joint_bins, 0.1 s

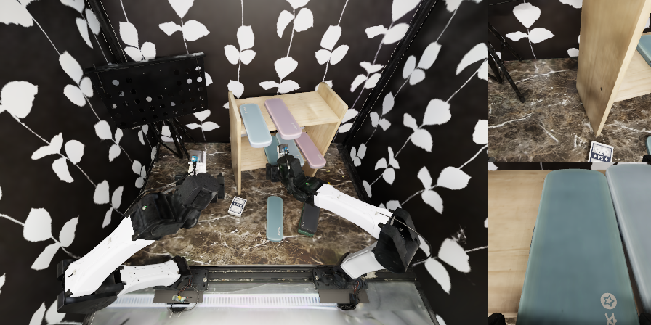R joints 41 86 65 -10 27 15, 388 -76 233, 87 14 -47, 16 -99 0, 85. L joints -58 57 85 -67 -48 -31, 215 188 389, 90 -7 -44, -7 -100 1, 88. Camera -138 79 887, 64 -2 -77, -1 -100 1

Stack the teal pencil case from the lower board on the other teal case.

128 128 128 128 128 128 219 128 128 128 128 128 128 238
